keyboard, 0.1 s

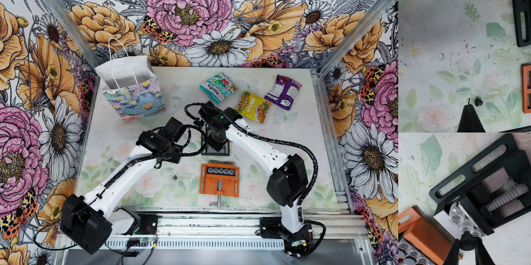R 83 826 263, -2 100 2, 60 0 80, 18. L -100 789 207, 4 99 17, 96 1 -29, 0. Camera 912, 1 94 35, 100 -1 0

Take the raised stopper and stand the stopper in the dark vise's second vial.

R> x4 L> a1
